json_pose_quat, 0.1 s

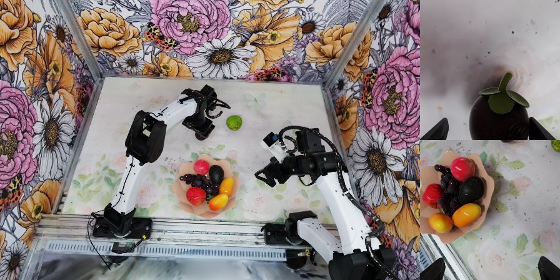R 178 -184 193, 26 57 -78, 71 -66 -24, 91. L 410 54 40, 10 -6 -99, -52 -85 0, 78. Camera -193 10 982, 51 0 -86, 4 -100 2
{"right": {"position": [0.178, -0.184, 0.193], "rotation": [0.233, -0.878, -0.342, -0.240], "gripper": 0.091}, "left": {"position": [0.410, 0.054, 0.040], "rotation": [0.015, 0.961, -0.271, 0.056], "gripper": 0.078}}

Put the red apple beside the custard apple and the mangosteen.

{"right": {"rotation": [0.233, -0.879, -0.342, -0.239], "gripper": 0.092}, "left": {"position": [0.349, 0.057, 0.111], "rotation": [0.010, 0.960, -0.267, 0.087], "gripper": 0.079}}
